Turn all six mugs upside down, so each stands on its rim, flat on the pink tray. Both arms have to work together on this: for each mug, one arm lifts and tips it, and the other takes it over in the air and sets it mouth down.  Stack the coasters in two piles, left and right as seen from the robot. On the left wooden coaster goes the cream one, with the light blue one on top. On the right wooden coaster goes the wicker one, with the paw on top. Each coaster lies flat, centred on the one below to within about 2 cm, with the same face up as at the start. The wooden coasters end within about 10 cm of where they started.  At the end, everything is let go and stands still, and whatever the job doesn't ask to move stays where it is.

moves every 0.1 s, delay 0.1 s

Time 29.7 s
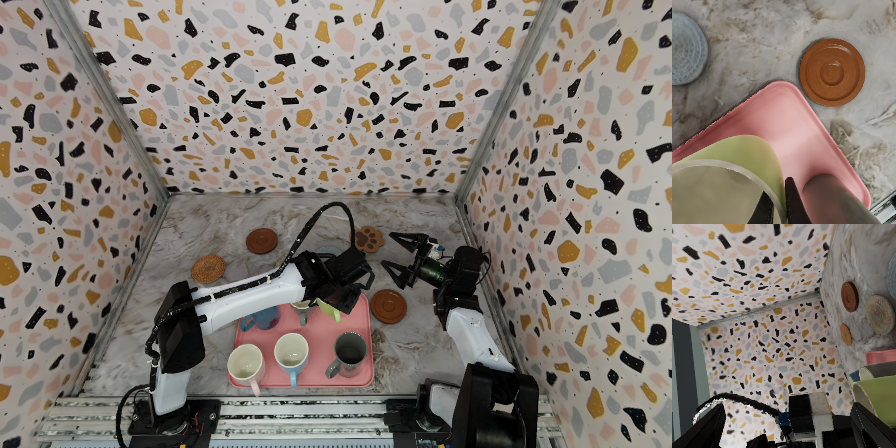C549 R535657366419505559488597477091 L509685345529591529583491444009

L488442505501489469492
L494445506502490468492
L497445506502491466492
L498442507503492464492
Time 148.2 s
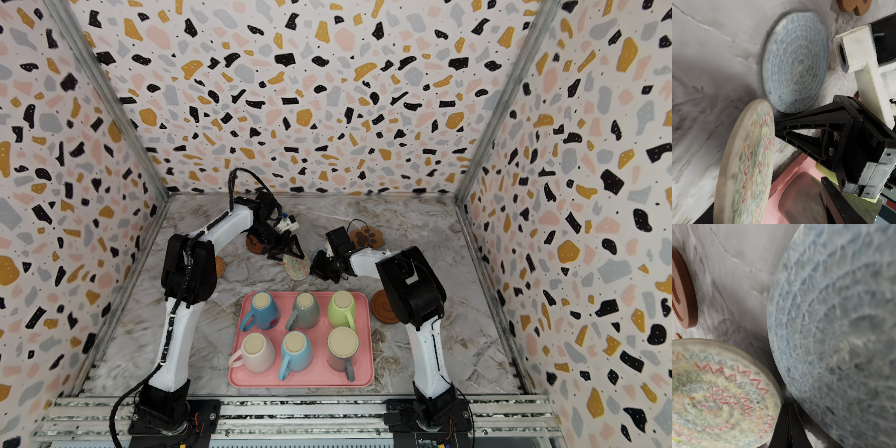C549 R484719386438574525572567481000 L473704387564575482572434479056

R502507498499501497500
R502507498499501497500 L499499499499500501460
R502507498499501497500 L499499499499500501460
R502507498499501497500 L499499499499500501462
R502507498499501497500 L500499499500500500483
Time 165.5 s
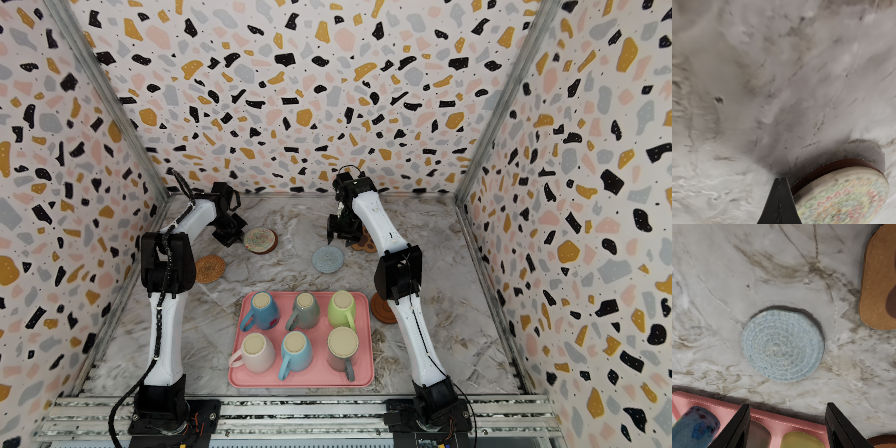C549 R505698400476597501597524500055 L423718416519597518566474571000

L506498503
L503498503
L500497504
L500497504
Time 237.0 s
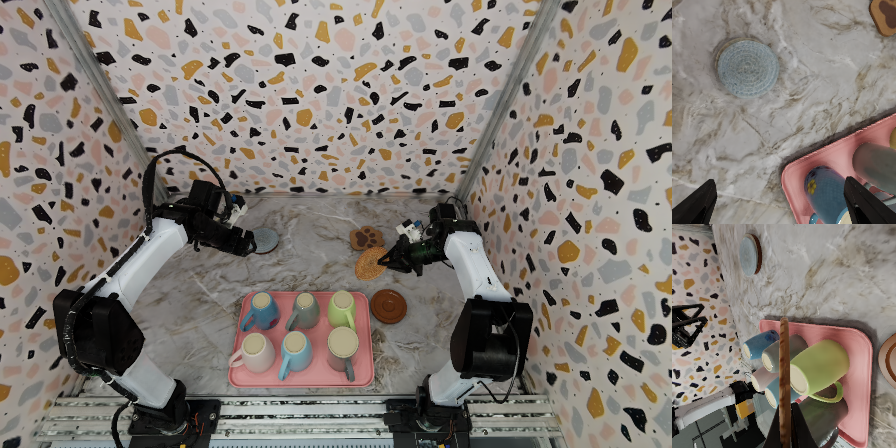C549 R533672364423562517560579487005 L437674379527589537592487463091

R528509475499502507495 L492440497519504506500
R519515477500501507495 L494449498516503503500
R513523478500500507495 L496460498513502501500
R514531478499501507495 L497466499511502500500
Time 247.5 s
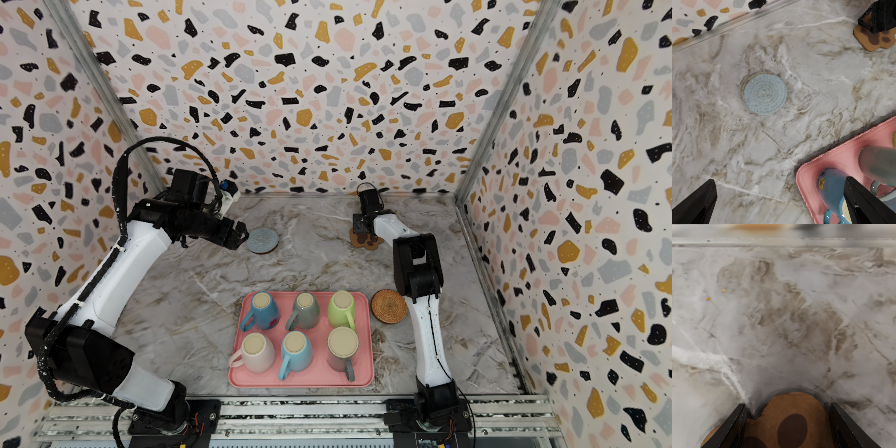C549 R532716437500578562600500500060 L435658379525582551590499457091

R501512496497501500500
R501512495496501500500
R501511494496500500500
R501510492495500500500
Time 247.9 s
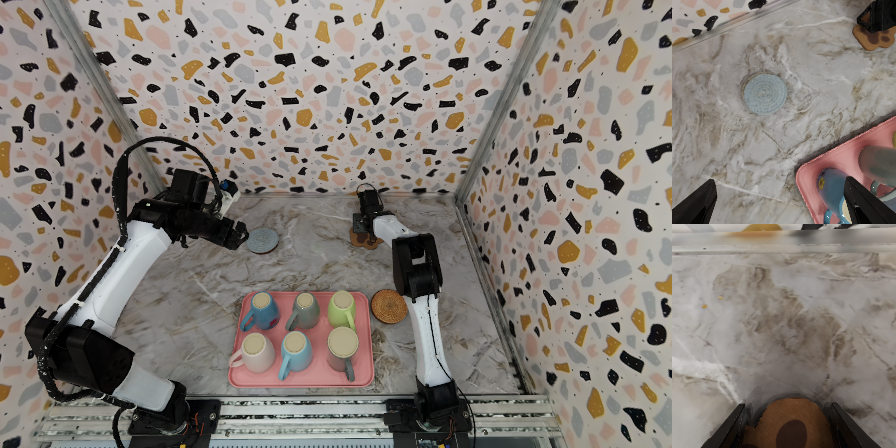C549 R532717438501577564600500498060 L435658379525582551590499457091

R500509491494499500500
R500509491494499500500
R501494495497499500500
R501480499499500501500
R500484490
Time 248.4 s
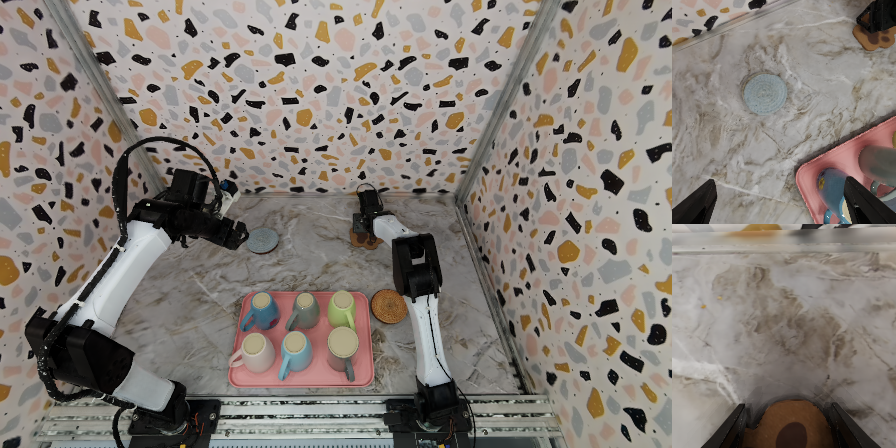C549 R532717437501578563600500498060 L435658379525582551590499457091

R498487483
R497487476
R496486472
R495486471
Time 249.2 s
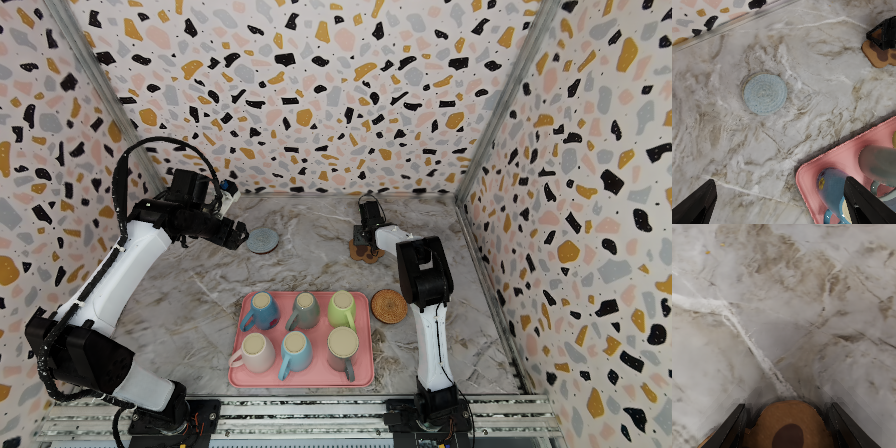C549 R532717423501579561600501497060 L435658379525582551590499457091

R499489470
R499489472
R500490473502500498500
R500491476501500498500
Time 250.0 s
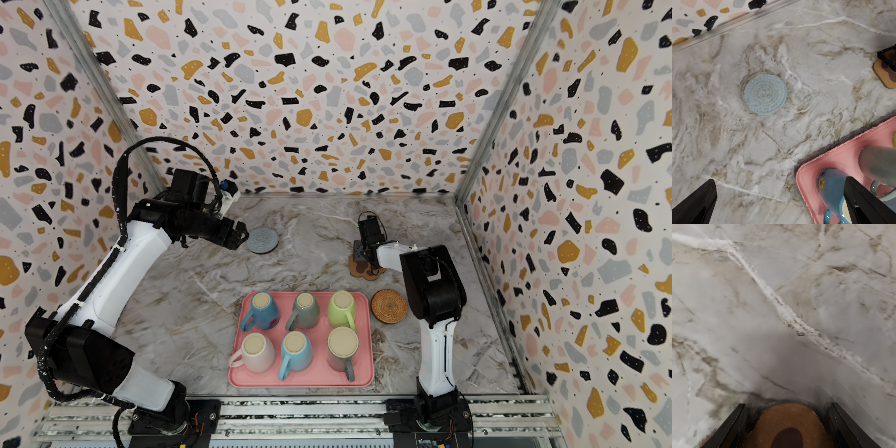C549 R532717408501579562600502496060 L435658379525582551590499457091

R504491507498500498500
R504480509
R503469512
R503457510
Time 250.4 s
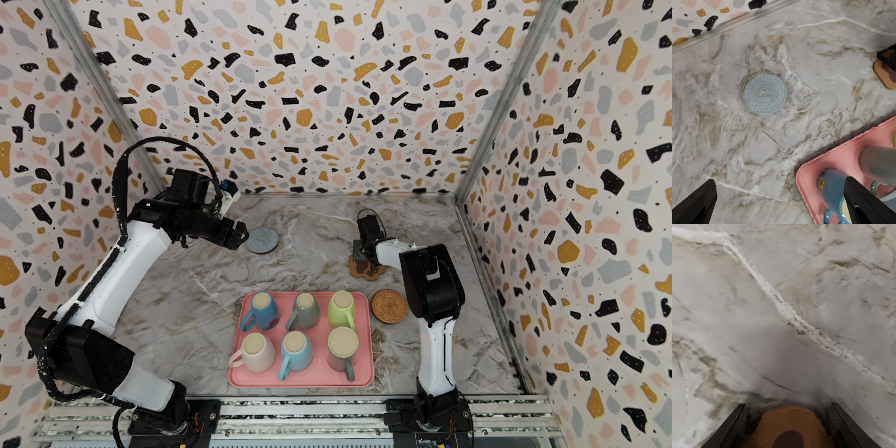C549 R532718407502582557600501496060 L435658379525582551590499457091

R502445514506500500500
R498446516507505506500
R494448517507510512500
R491450517506515516500
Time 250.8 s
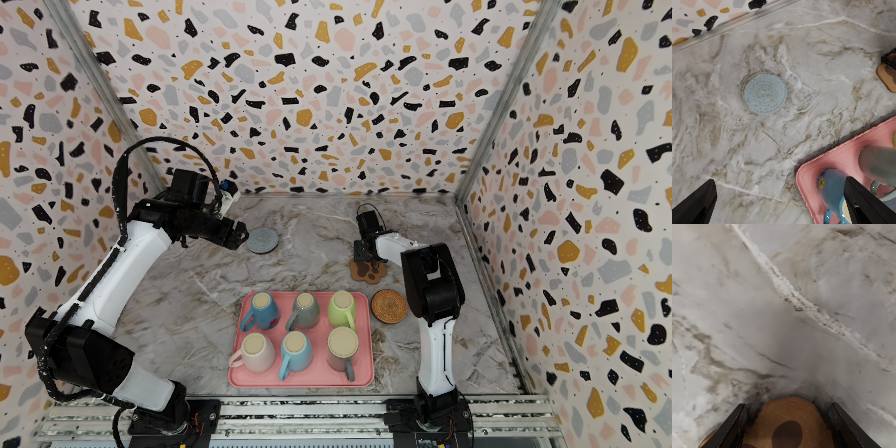C549 R532717403503588546600500495060 L435658379525582551590499457091

R489453516506518518500
R488457516505520518531
R488461514504520518531
R487463514503521518517
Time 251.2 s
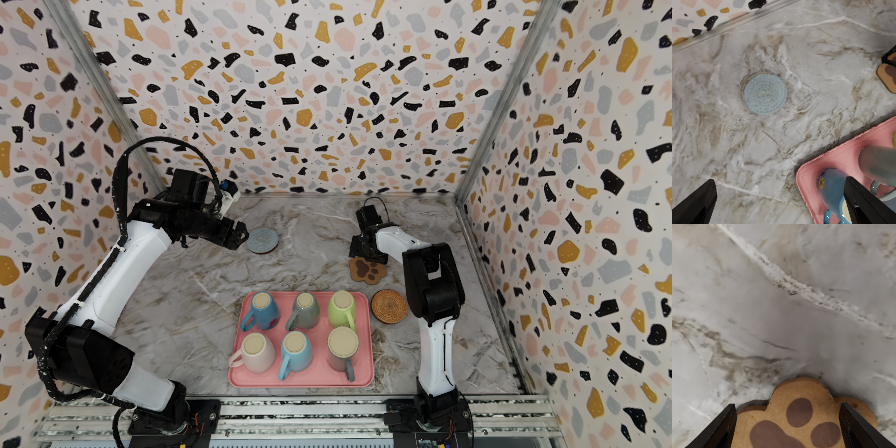C549 R530714401499592538597511477083 L435658379525582551590499457091

R486466514502521517500
R486467514501521516500
R486467514501522516500
R486467513501522515500
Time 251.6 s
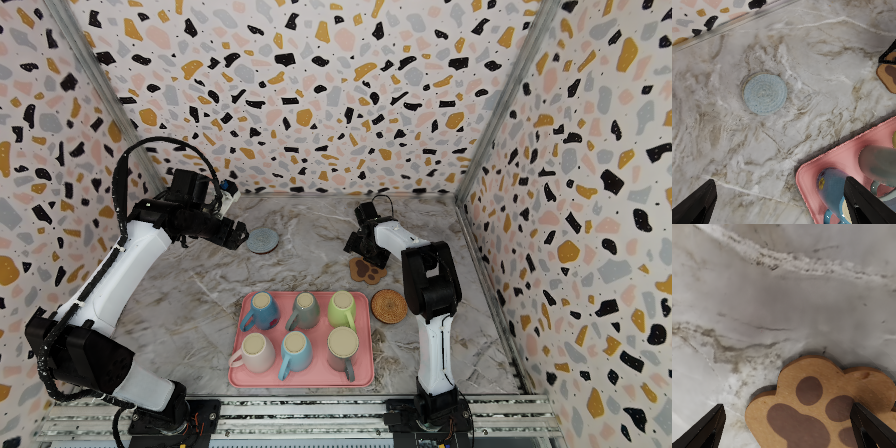C549 R528714398494596528588518455091 L435658379525582551590499457091

R486468512501522514500
R485468513501522514500
R486469513500522513500
R486470513500522512500
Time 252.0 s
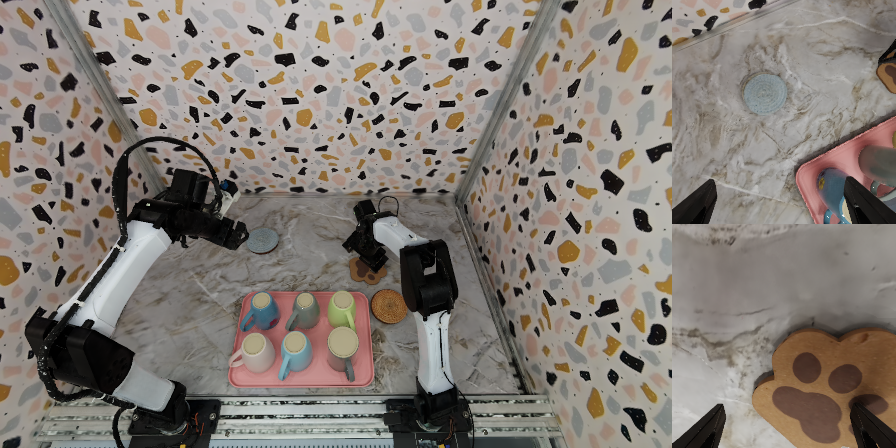C549 R525714395490598518573519434091 L435658379525582551590499457091

R486470513499522512500
R486471512499522511500
R485472511498522510500
R485472511498522509500
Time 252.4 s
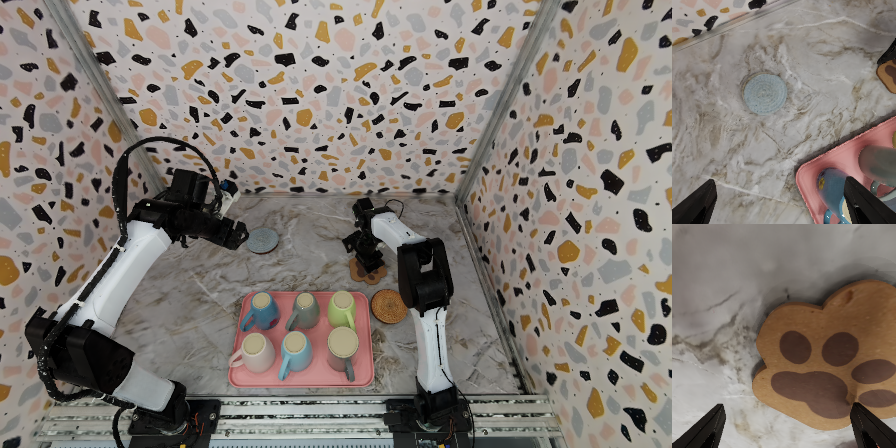C549 R522714392485599507552514416091 L435658379525582551590499457091

R485473510497522509500
R485474509497522508500
R485475508497522507500
R486477509499518506500
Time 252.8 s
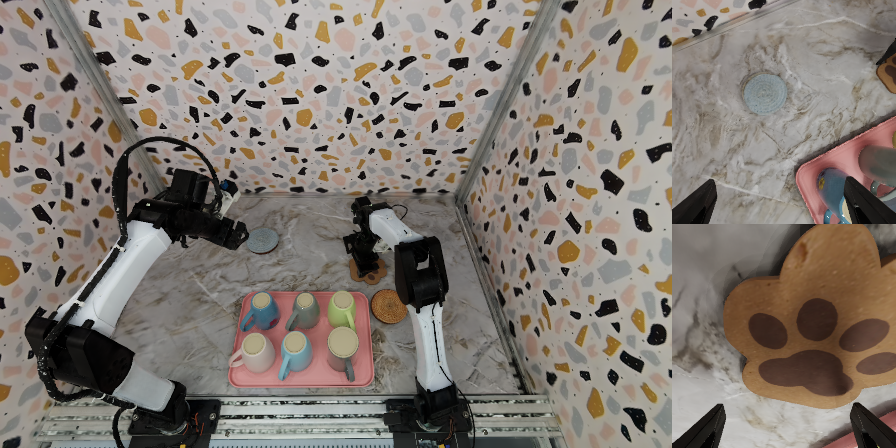C549 R520714390481598498533505406091 L435658379525582551590499457091

R488480511502514505500
R489482513504511504500
R490483515505509504500
R490484516506508504500
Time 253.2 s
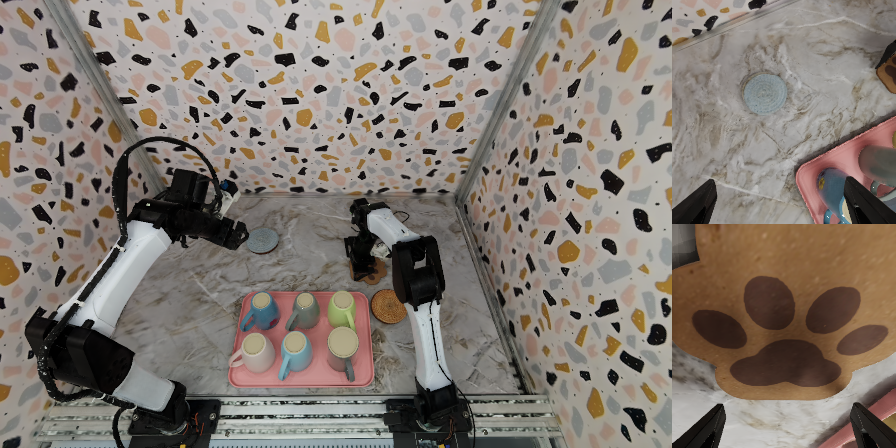C549 R518716387478597491518495402091 L435658379525582551590499457091

R490482518508506504500
R491479519509503503500
R493479519510501503500
R493479519511500503500
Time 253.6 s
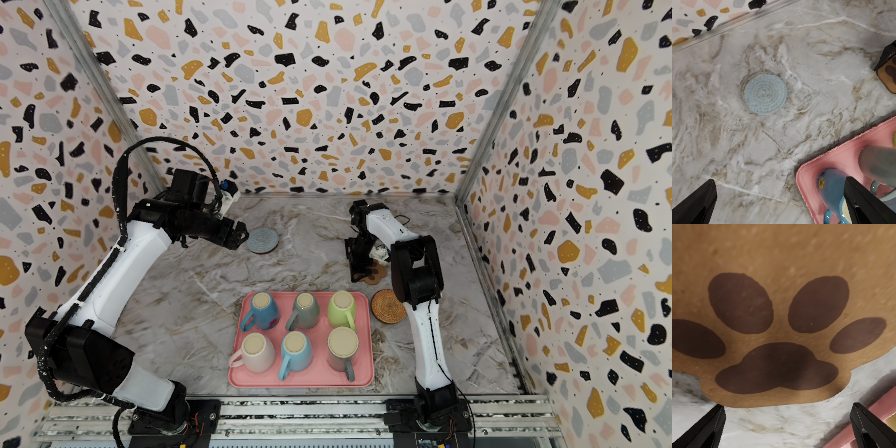C549 R517717387477597489511491401091 L435658379525582551590499457091

R494478519512499503500
R494478519512499502500
R494479519511499502500
R495479517511499502500
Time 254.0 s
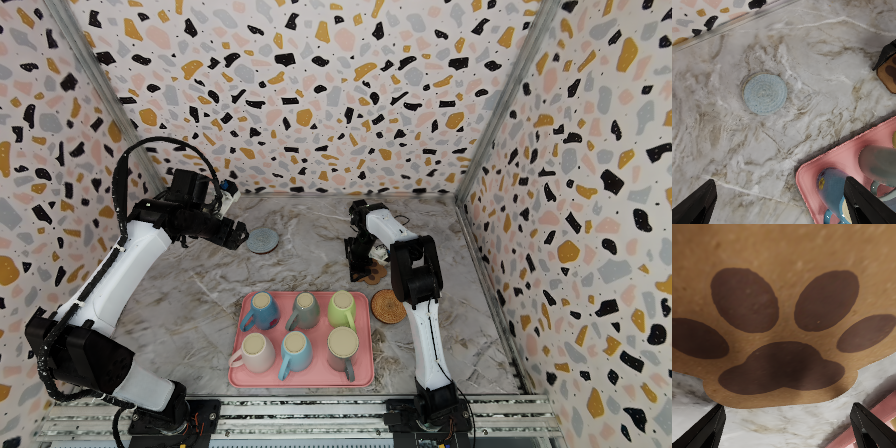C549 R517717388476597490510492401091 L435658379525582551590499457091

R498482513509499501500
R500487507506499500500
R501491503503499500500
R501496501
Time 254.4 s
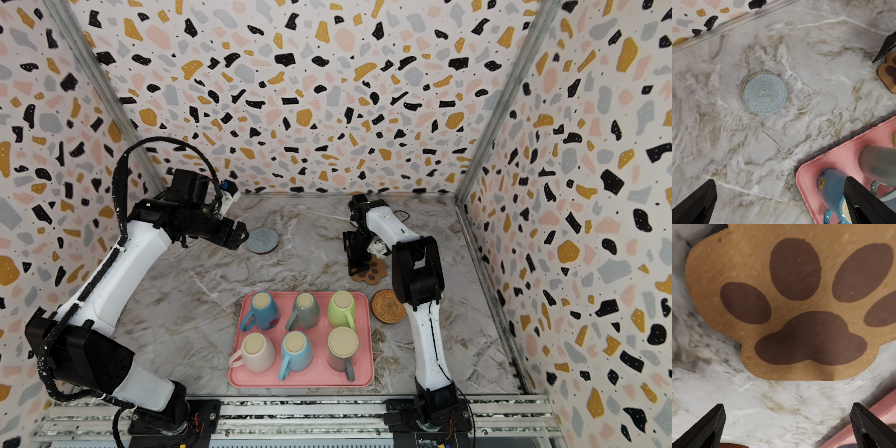C549 R515712391474597497511500401091 L435658379525582551590499457091

hold
hold
hold
hold
hold
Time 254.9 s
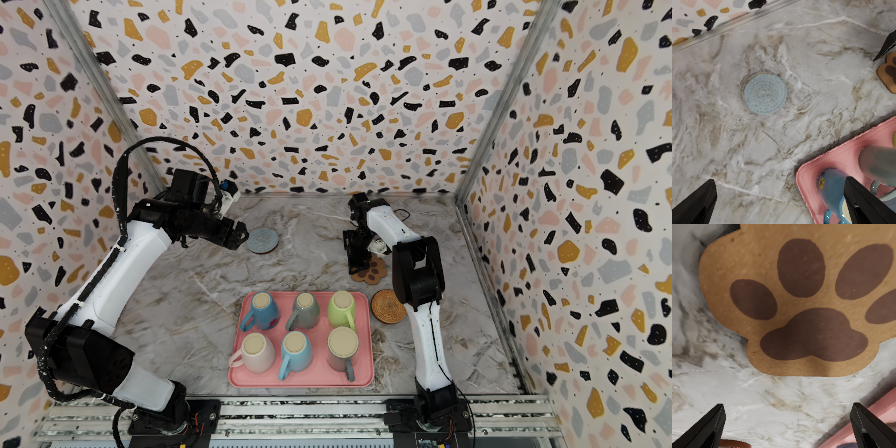C549 R515712392474597498511501401091 L435658379525582551590499457091

R501501498
R501501498
R501502499
R501502499
hold
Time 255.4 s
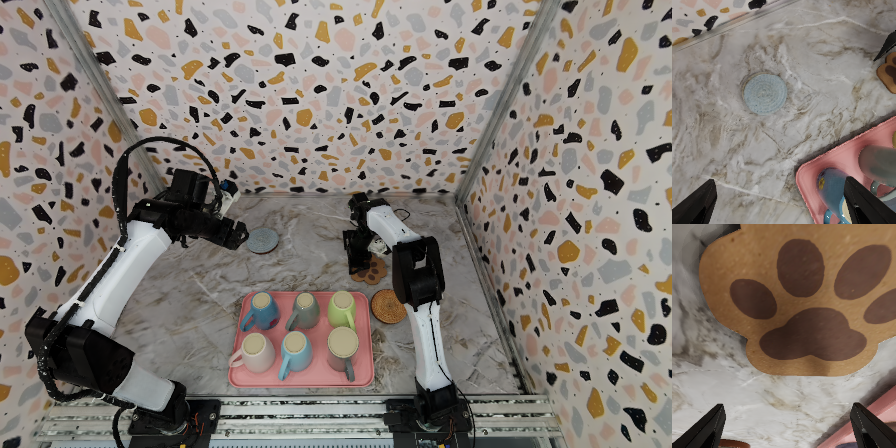C549 R516711391474597498512501401091 L435658379525582551590499457091

hold
R498501496500506500500
R495501492500510500500
R496509491500510500500
R496513495501507501500
R497515501501505501500
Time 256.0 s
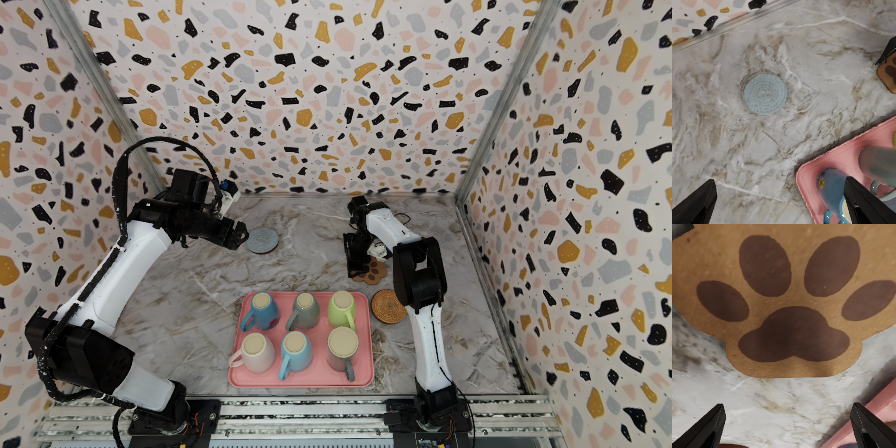C549 R515713388475597498507499400091 L435658379525582551590499457091

R498516503501504501500
R498514503501503501500
R499516500
R500516499
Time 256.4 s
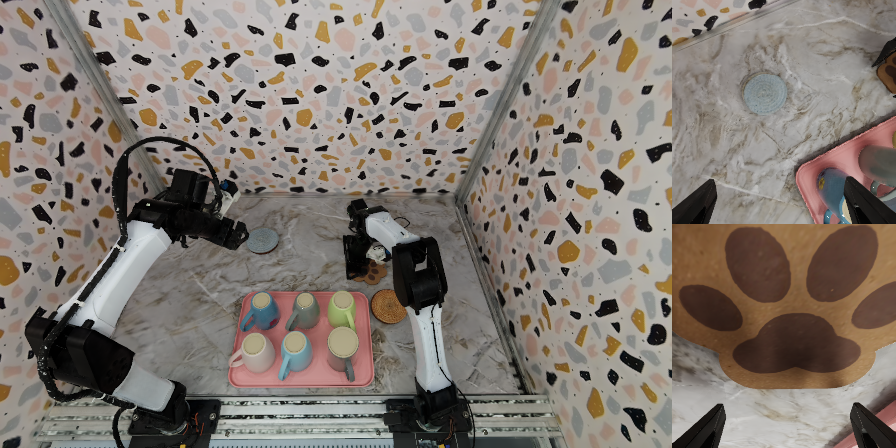C549 R515715389474597500505501400091 L435658379525582551590499457091

R500516499
R500517499
R500518499
R500516498
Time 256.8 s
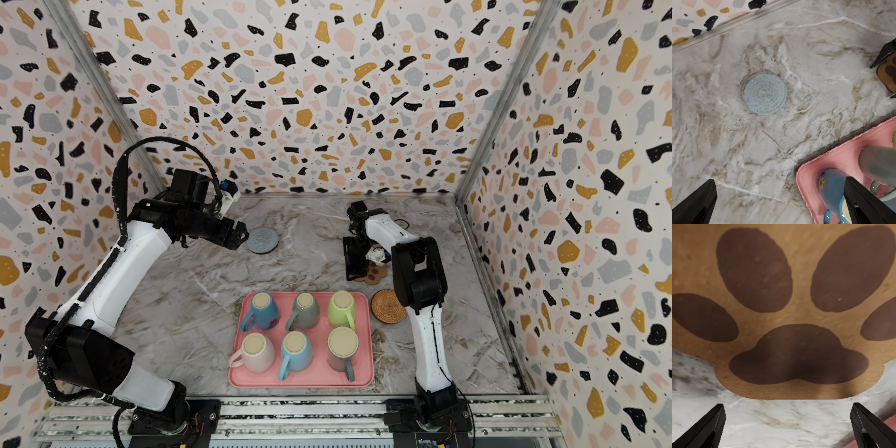C549 R515717389474597501505502400091 L435658379525582551590499457091

R500514498
R500514498
R501513497498502499500
R501513497498502499500
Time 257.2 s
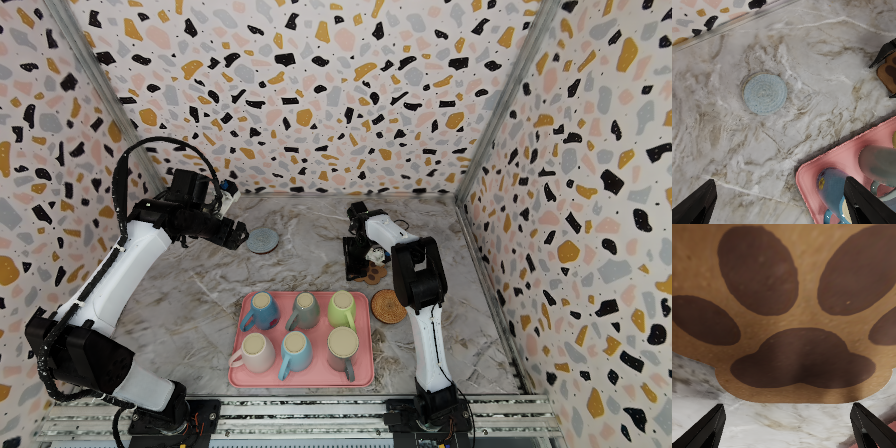C549 R514718389474596501505503400091 L435658379525582551590499457091

R501514497497502499500
R500511497
R500509498
R500509498
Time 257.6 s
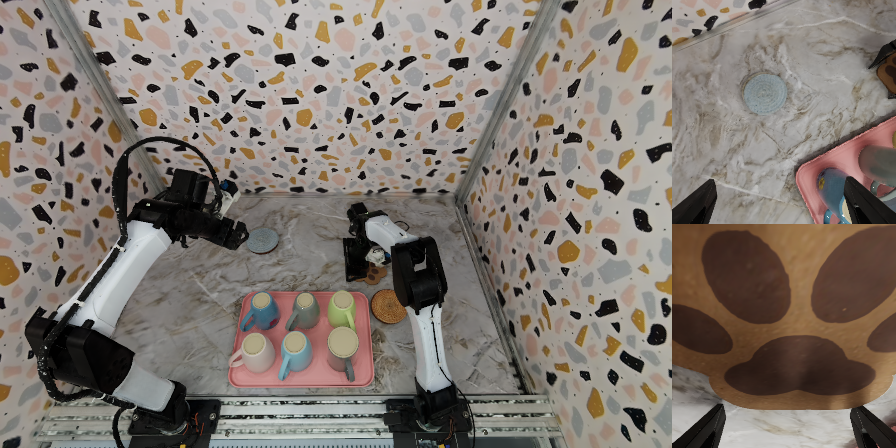C549 R515719389474596501503502400091 L435658379525582551590499457091

R500508498
R500507498
R500507498
R500507498
R500507498
R500507498
R500507498
R500507498
R500507498
R500507498
R500501496499499500500
R500496495499498500500
R508496495
R516497496
R523498496
R529498496499497499500
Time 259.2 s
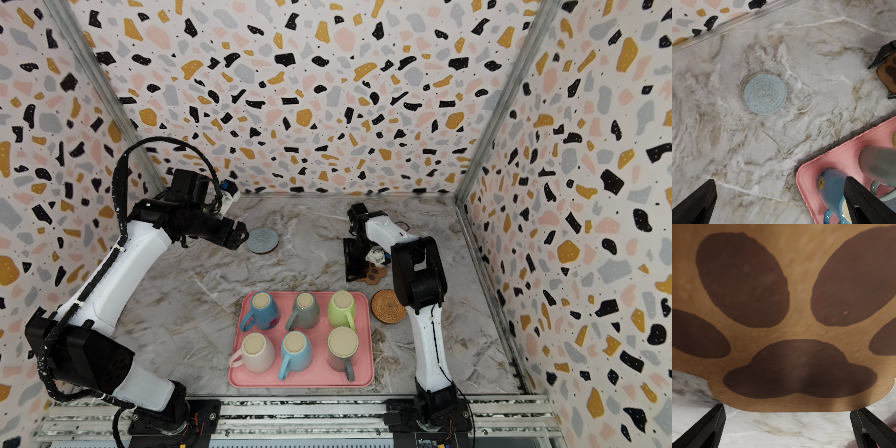C549 R515719389473596501503501400091 L435658379525582551590499457091

R532498497499497497500
R530498497500497496500
R524500497500497495500
R518502497501497495500
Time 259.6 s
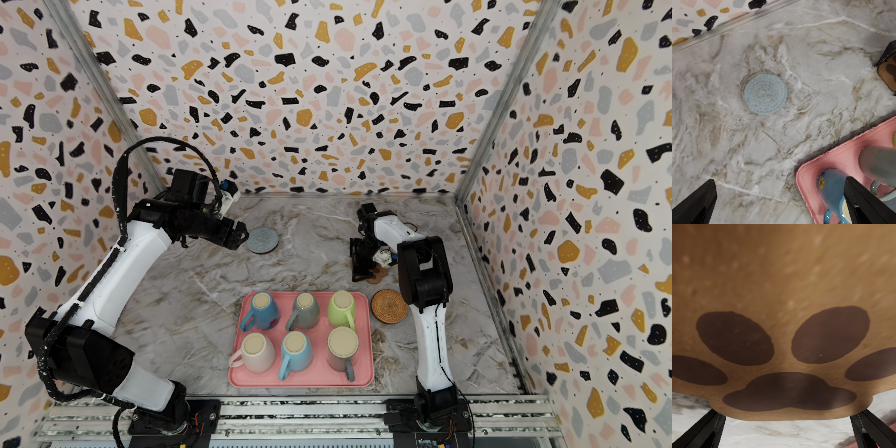C549 R520719389470595499502500400091 L435658379525582551590499457091

R515503497501497495500
R514504497501498495500
R514504497501498495495
R514504497500498495495
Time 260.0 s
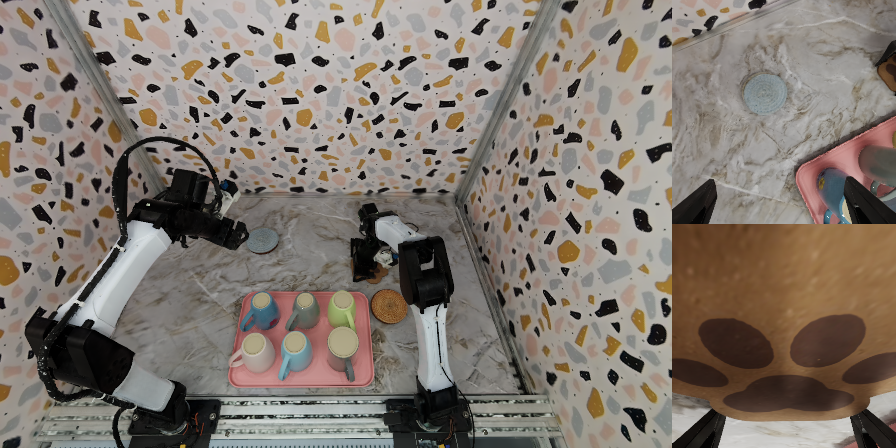C549 R520719389470595500503500400090 L435658379525582551590499457091

R514504497500498495493
R514504498500498495495
R514504498500498495495
R514484497500498495506
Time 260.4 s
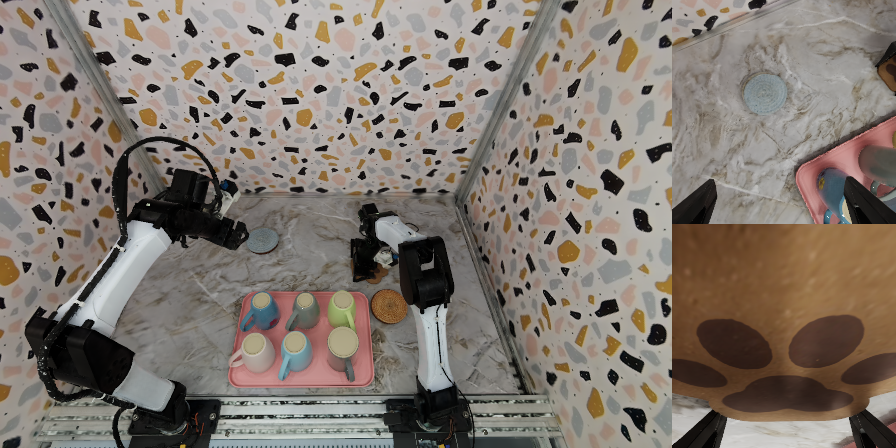C549 R520719389469595500503501400089 L435658379525582551590499457091

R514465497500498495500
R517452485500499495500
R515441475
R513446464503501500500
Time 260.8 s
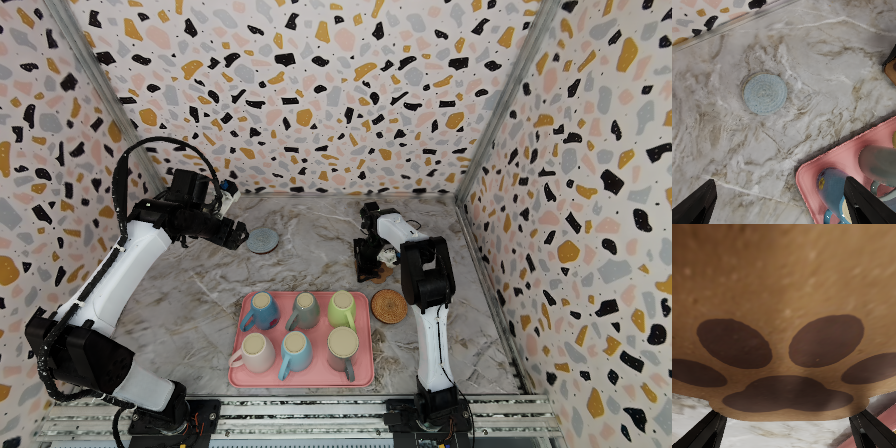C549 R524716386475597497504498400089 L435658379525582551590499457091

R512458456503501501500
R511473460
R510482463502502502500
R508483469503503503500
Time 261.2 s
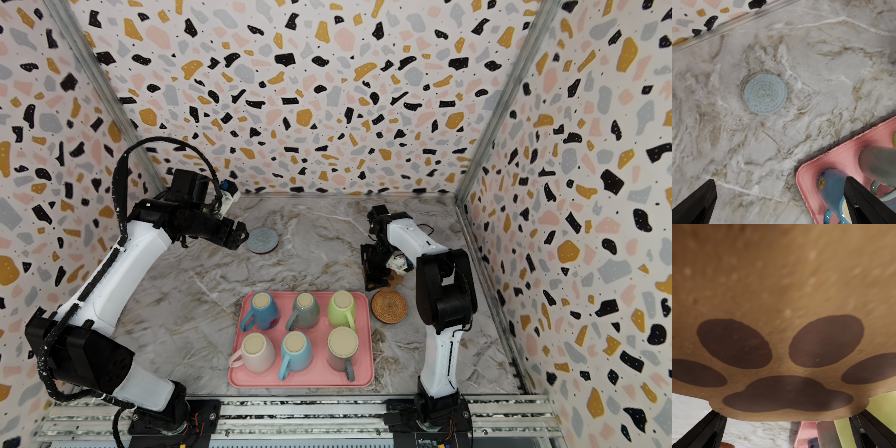C549 R528707372477597496504497400089 L435658379525582551590499457091

R507482472504503503500
R503480486506503503500
R502482490506503503500
R502485490505503503500
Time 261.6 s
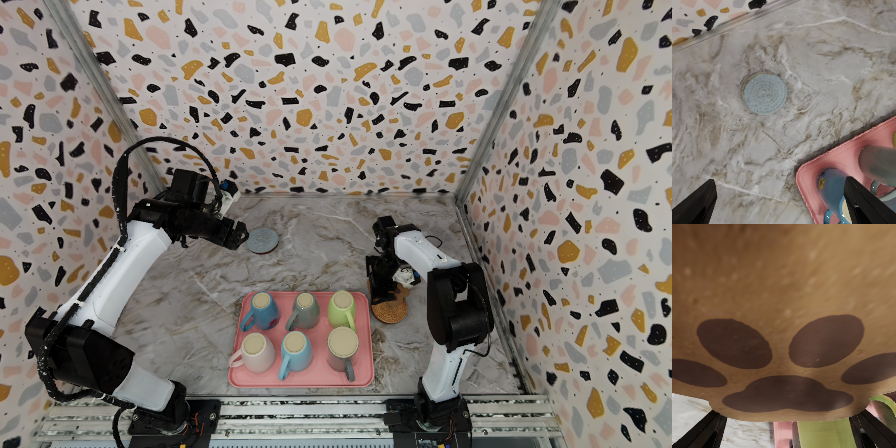C549 R531705362477597497503497400089 L435658379525582551590499457091

R503487488504502503500
R502485490504502503500
R501485493504502503500
R500486494504502503500
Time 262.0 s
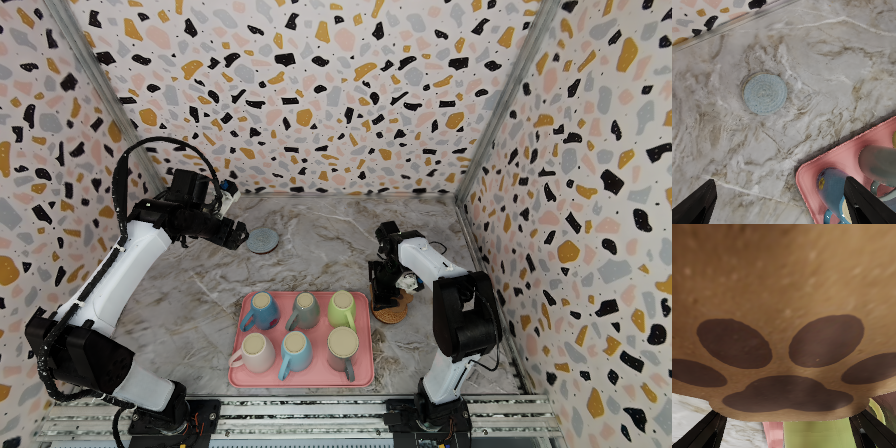C549 R532705357477597497502497400089 L435658379525582551590499457091

R500487494504502503500
R500487495504502503500
R500487495504502503500
R500486498504502503500
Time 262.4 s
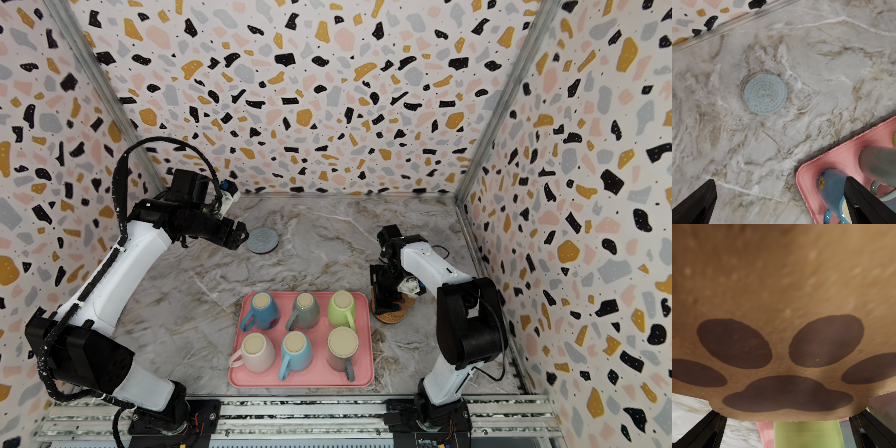C549 R533705354477597497502497400089 L435658379525582551590499457091

R499487500503502503500
R499487502503502503500
R498488502503502503500
R498488502503502503500
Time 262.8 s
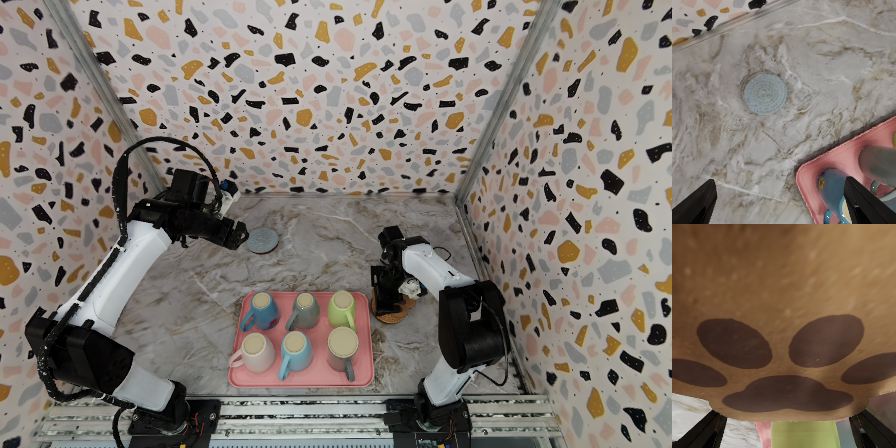C549 R533705353477597498502498400089 L435658379525582551590499457091

R498488502503502503500
R498489501503502503500
R498492501
R498496500
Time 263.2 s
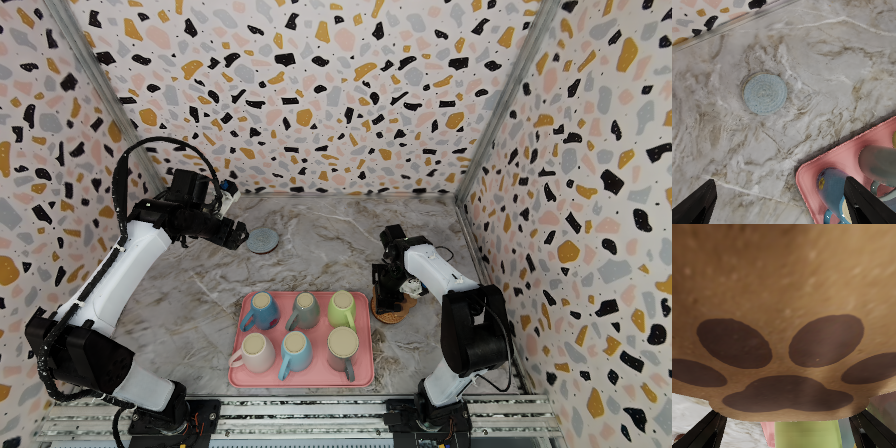C549 R534702354476597501500501400089 L435658379525582551590499457091

R498499500
R498500500
hold
hold
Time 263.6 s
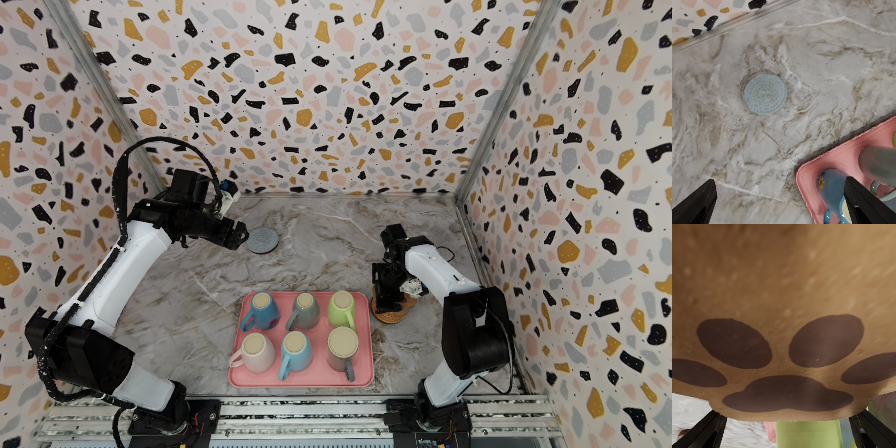C549 R533702354475597501499501400089 L435658379525582551590499457091

hold
hold
R498515498498499499490
R497530496497499499490
R496538494496498499490
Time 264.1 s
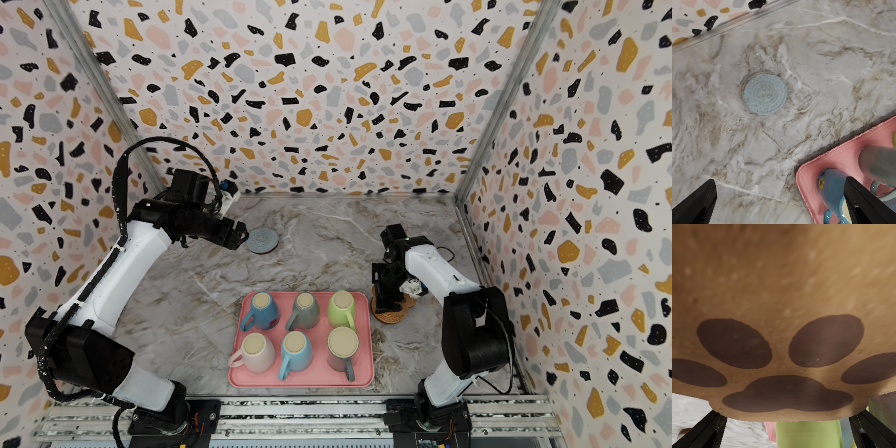C549 R533702354474597501499501400089 L435658379525582551590499457091

R497539496496499499490
R496532500
R495523503
R496519502
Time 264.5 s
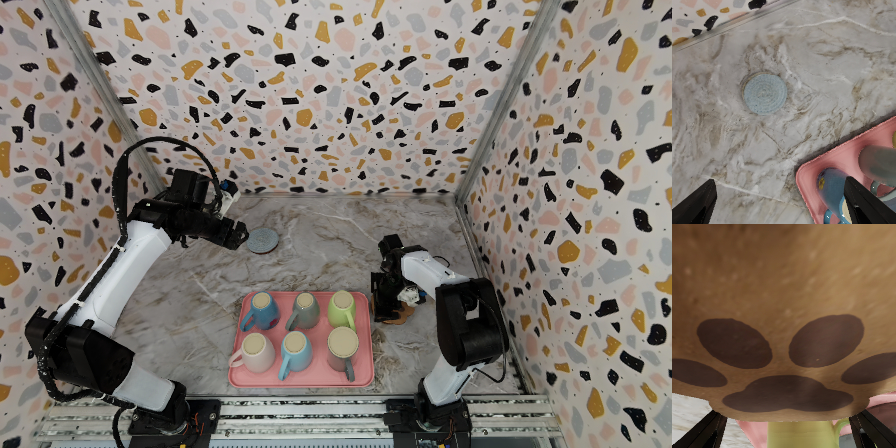C549 R533712352475597497499497400089 L435658379525582551590499457091

R496514501501499500514
R497511500
R497509499
R498508499
